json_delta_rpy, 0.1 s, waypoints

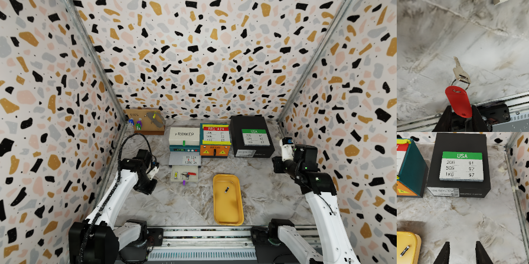R 269 -314 252, 71 0 -70, 0 -100 1, 30. L 178 282 120, 1 -1 -100, -33 -95 0, 23. Camera -100 59 905, 63 -2 -78, -1 -100 2

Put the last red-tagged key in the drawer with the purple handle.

{"right": {"position": {"x": 0.2, "y": 0.0, "z": 1.0}, "rotation": {"roll": 0.2, "pitch": 0.3, "yaw": -0.2}}, "left": {"position": {"x": 35.1, "y": -32.6, "z": 9.5}, "rotation": {"roll": 0.5, "pitch": 0.8, "yaw": -17.5}, "grip": 0.19}}
